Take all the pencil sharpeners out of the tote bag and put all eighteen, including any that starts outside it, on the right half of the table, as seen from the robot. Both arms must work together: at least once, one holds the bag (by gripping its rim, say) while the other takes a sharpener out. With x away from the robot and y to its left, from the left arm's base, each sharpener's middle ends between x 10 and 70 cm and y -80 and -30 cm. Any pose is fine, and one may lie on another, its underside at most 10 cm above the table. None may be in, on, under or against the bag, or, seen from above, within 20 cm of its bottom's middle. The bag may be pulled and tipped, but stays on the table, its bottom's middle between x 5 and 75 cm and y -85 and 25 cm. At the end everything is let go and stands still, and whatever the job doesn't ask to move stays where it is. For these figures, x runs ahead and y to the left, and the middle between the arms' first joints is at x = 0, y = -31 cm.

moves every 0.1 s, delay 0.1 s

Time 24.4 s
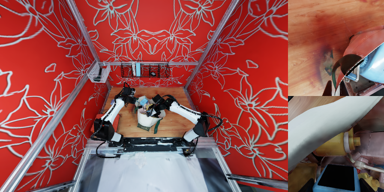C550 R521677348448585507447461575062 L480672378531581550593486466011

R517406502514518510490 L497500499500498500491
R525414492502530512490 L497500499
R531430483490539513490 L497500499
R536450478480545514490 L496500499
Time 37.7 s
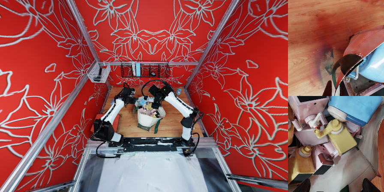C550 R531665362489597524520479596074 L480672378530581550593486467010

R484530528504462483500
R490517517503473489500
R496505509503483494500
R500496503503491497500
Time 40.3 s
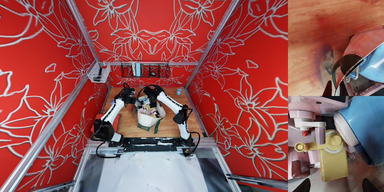C550 R525674371497597525477475594073 L480672378530581550593486467010

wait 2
R505507501497501498500
R510516501495502497500
R510524503494502495500
R508529504493501494500
R504527508495501496500
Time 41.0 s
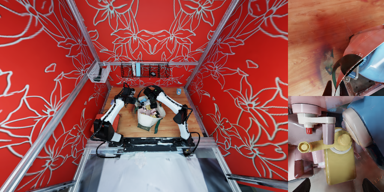C550 R527677370500598522477479595073 L480672378530581550593486467010

R503532509494501495500
R502531508494501495500
R500527508495500496500
R500522507496500497500
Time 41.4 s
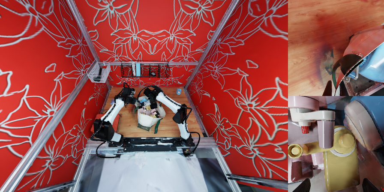C550 R528680371502598520477481596073 L480672378530581550593486467010

R501520506496500497500
R501520506496500497500
R501520506496500497500
R501519506497500497500
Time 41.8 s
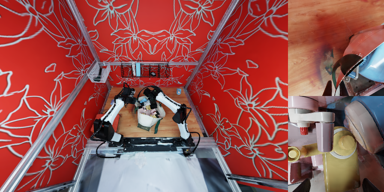C550 R528681371503598519477482596073 L480672378530581550593486467010

R501513505497501498500
R500503502
R498495500
R497493500
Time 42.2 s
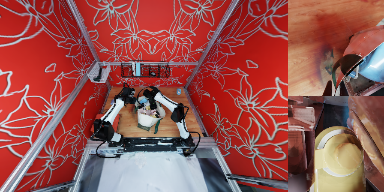C550 R529687373507599515477487597073 L480672378530581550593486467010

R497493500
R498494500
R498495500
R498496500
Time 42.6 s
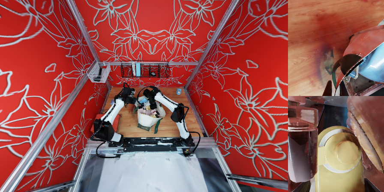C550 R529686373506599515477487597073 L480672378530581550593486467010

R498496500
R499497500
R499498500
R499498500
R499498500
R499498501
R499498501
R499498501
R499498500
hold
R500498501501500501460
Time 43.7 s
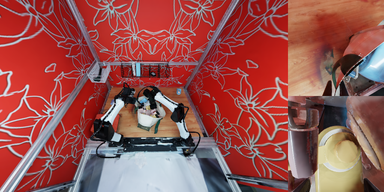C550 R529686373506599515477487597073 L480672378530581550593486467010

R500498501501500501460
R501499499500500500460
R501499498500500500460
R501499498500500500460
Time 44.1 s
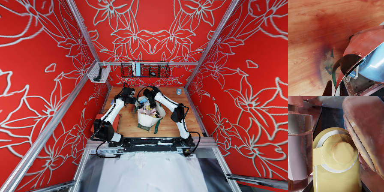C550 R528686373505599516478486596054 L480672378530581550593486467010

R501487494503502501490
R500476490506504502490
R500462486509507505490
R501453482511510507490
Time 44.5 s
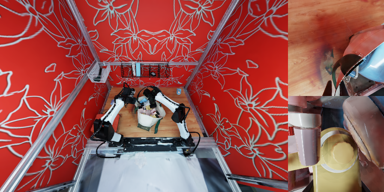C550 R528683372504598519479482596054 L480672378530581550593486467010

R503445476511515512490
R505441470510520517490
R513444461505525521490
R520449457501529524490
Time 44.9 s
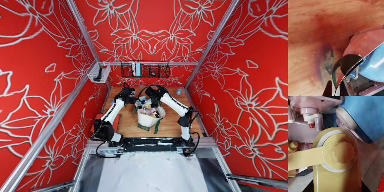C550 R529665364493595532494468595053 L480672378530581550593486467010

R529460454494533525490
R533469451489535526490
R535477450485536526490
R537482450483536526490
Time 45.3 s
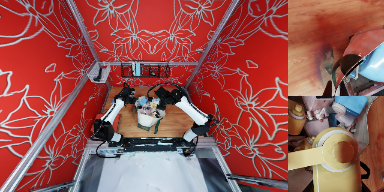C550 R540650349480591536530471591053 L480672378530581550593486467010

R533487457484533524490
R529490464485530522490
R514496479488520514490
R502501491491512508490
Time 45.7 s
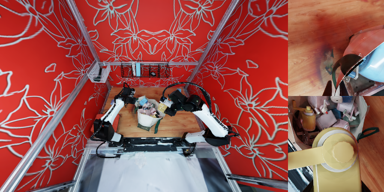C550 R553644333469589534560491579053 L480672378530581550593486467010

R494505500493506503490
R492506503495504502490
R493506504496503501490
R493506504497502500490
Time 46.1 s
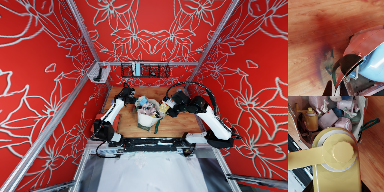C550 R554643331467588533566497575053 L480672378530581550593486467010

R494504504
R495502503
R497500502
R498498502
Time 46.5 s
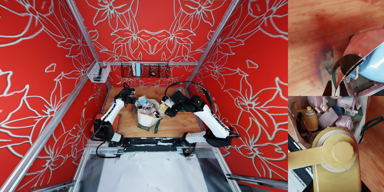C550 R553645332468590530567499574053 L480672378530581550593486467010

R498498501
R499499501
hold
hold
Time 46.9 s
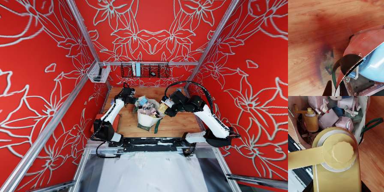C550 R553645332467589531567499574053 L480672378530581550593486467010

hold
hold
R507501511499504500490
R514501522499509500490
R524503540499516499490
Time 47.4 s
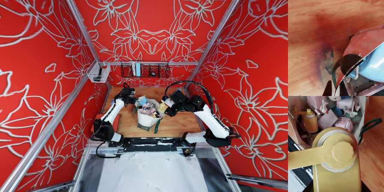C550 R554645334468589531569500572053 L480672378530581550593486467010

R528504551498519498490
R531505560499521498490
R532504564500521499490
R532508564501519500490
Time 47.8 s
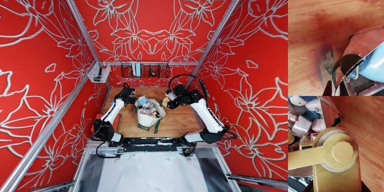C550 R564648350479592534585500552053 L480672378530581550593486467010

R533512564502518500490
R532519563503516500490
R531523563504514500490
R530528562505511500490
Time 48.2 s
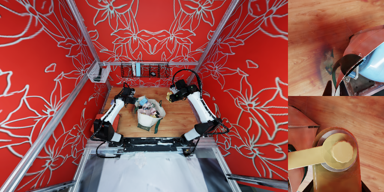C550 R575655369488592537595500531053 L480672378530581550593486467010

R530535562505510500490
R530539562505509499490
R529539563505509499490
R530538564506509499490
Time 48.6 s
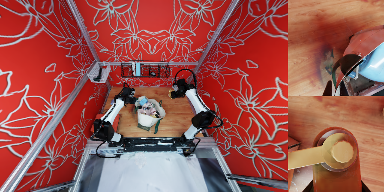C550 R584665385493592539598500519053 L480672378530581550593486467010

R531537564506510499490
R530535563506510499490
R528531564507509499490
R521524560508507499490
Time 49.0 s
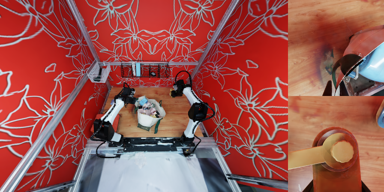C550 R593682403497592540600500508053 L480672378530581550593486467010

R517519555508506499490
R511518551507505499490
R507519549506503499490
R505521543505503499490
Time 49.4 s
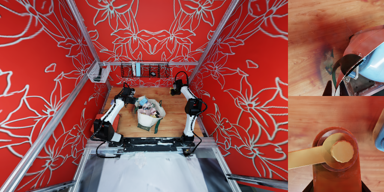C550 R598694421499590544600500502053 L480672378530581550593486467010

R505522536504502499490
R505519525503502499490
R505515519503502499490
R505512515503502499490
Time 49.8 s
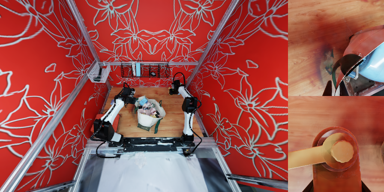C550 R598702430499589545600500502053 L480672378530581550593486467010

R505513514503502499490
R505515513502502499490
R505519511
R505515508501502499522
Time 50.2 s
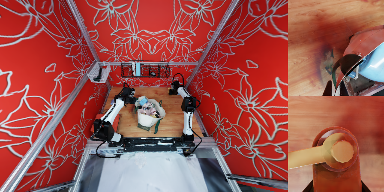C550 R598707432499589547600500502053 L480672378530581550593486467010

R505509506501502499522
R505504504501502499520
R505506500
R505508498
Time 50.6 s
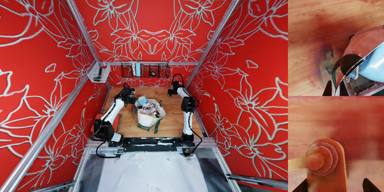C550 R598708435499587549600500502074 L480672378530581550593486467010

R505508497497502499500
R504495493497501499500
R504482489497501499500
R503467477497501499500
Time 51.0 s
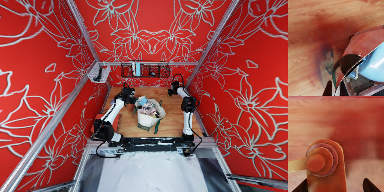C550 R599708434499587549600500501074 L480672378530581550593486467010

R501450467
R496433452500499499500
R492423442501498499500
R481424439500494500500
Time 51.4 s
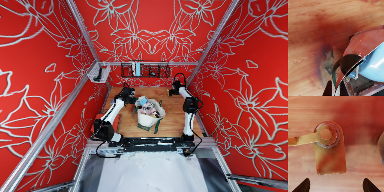C550 R599702427500589545600500500074 L480672378530581550593486467010

R472433439498492500500
R459444440496488499500
R450453438493485499500
R449454437492484499500
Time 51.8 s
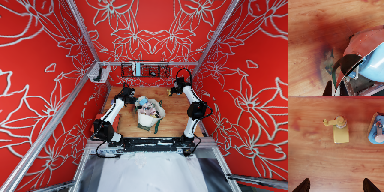C550 R592676410498587548600499506074 L480672378530581550593486467010

R453452437492484499500
R455447437494484499500
R454445434496483499500
R452451429496481499500
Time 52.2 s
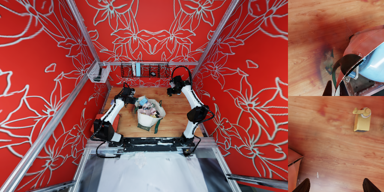C550 R577663395491590543598499521074 L480672378530581550593486467010

R451458426496479499500
R451470424497477499500
R451477424498476500500
R450484424499474500500
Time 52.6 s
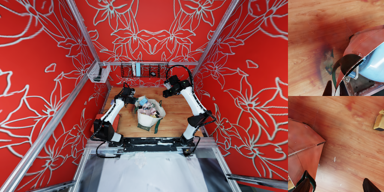C550 R560650377483590540591499542074 L480672378530581550593486467010

R450488426499473500500
R451492429499473500500
R452494432499474501500
R461495441500478501500
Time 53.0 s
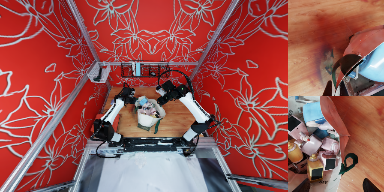C550 R542647356472589534575499566074 L480672378530581550593486467010

R468494448500481501500
R484493467500489501500
R495493481500494501500
R502493490
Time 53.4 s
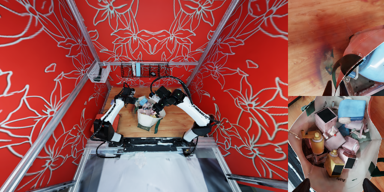C550 R531647343466590528561499579074 L480672378530581550593486467010

R504493492
R504493492
R504493492
R504493493
R504494494
